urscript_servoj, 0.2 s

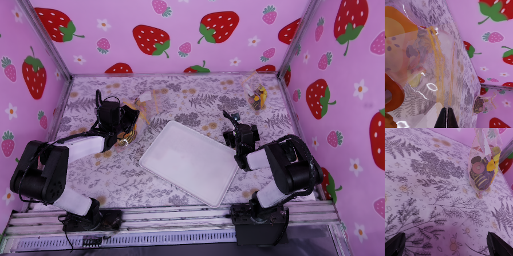R joints 14 87 17 40 20 -12, 350 -283 66, 87 -16 -47, 2 -94 35, 93. L joints -16 87 39 20 6 -70, 405 162 133, 81 -35 -48, 30 -44 84, 2. Camera -182 -36 913, 54 -4 -84, -4 -100 2
servoj([0.2375, 1.5235, 0.2955, 0.6928, 0.3506, -0.2100]) # right
rq_move(0) # right
servoj([-0.2790, 1.5263, 0.6780, 0.3439, 0.0996, -1.2156]) # left
rq_move(249) # left

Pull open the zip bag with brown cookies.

servoj([0.3629, 1.4907, 0.2749, 0.7309, 0.5101, -0.2514]) # right
servoj([-0.3494, 1.4969, 0.7569, 0.2405, 0.0575, -1.1957]) # left
rq_move(255) # left
